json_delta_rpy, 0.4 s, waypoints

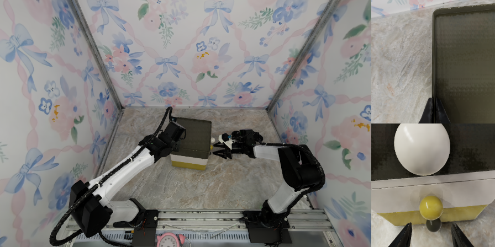R 330 -93 95, 16 91 -38, 98 -20 -6, 50. L 307 151 223, 68 -2 -73, -14 -99 -10, 5. Camera -112 85 859, 64 -1 -77, 0 -100 1

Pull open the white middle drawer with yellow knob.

{"right": {"position": {"x": -0.1, "y": 0.6, "z": 10.7}, "rotation": {"roll": -0.6, "pitch": -2.4, "yaw": 0.1}}, "left": {"position": {"x": 0.8, "y": -1.0, "z": -0.8}, "grip": 0.00}}
